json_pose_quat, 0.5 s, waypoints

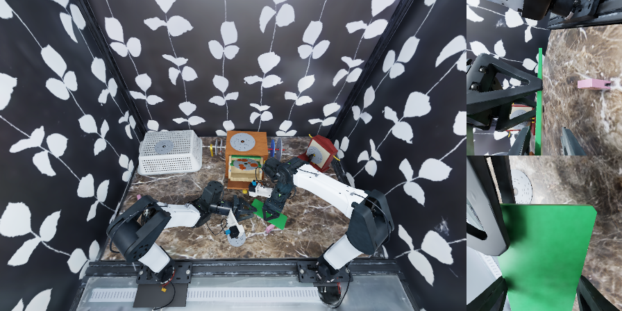R 187 -98 135, -24 25 -94, 83 -46 -33, 71. L 185 -29 136, -8 -96 -25, -25 26 -93, 31. Camera -122 56 856, 64 -1 -77, -1 -100 1
{"right": {"position": [0.187, -0.098, 0.135], "rotation": [0.171, -0.852, -0.493, 0.043], "gripper": 0.071}, "left": {"position": [0.185, -0.029, 0.136], "rotation": [0.108, 0.078, -0.787, 0.602], "gripper": 0.031}}

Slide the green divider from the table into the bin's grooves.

{"right": {"gripper": 0.030}, "left": {"position": [0.189, -0.034, 0.139], "rotation": [0.099, 0.082, -0.784, 0.607]}}
